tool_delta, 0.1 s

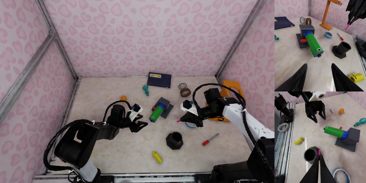R 239 699 377, -75 66 7, 18 9 98, 4. L 31 772 411, 87 38 31, 42 -24 -88, 62. Camera 871, 0 78 63, 100 0 0

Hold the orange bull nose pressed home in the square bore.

R488493494501500508496 L510461495522494486501
